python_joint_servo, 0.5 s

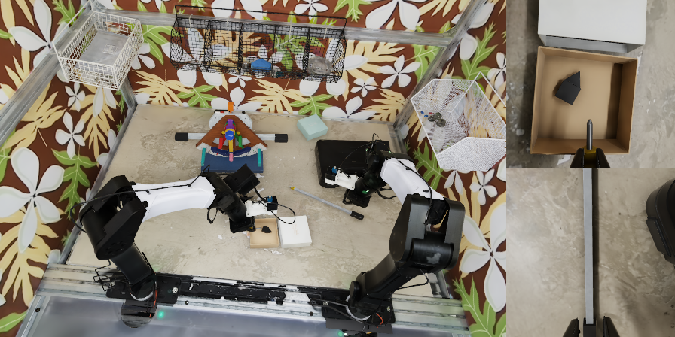R joints -5 94 66 -56 -13 -72, 308 -290 74, 10 21 -97, 92 -39 1, 19. L joints -48 93 58 -36 21 24, 187 11 65, -8 -45 -89, -96 -20 18, 11. Camera -158 2 876, 57 2 -82, 8 -100 3
right.servo_j([-0.091, 1.644, 1.148, -0.979, -0.227, -1.249])
right.gripper.move(0.019)
left.servo_j([-0.837, 1.630, 1.019, -0.634, 0.360, 0.422])
left.gripper.move(0.011)

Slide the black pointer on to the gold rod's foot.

right.servo_j([0.023, 1.598, 1.095, -0.949, -0.191, -1.144])
right.gripper.move(0.020)
left.servo_j([-0.586, 1.575, 0.990, -0.758, 0.616, 0.296])
left.gripper.move(0.000)
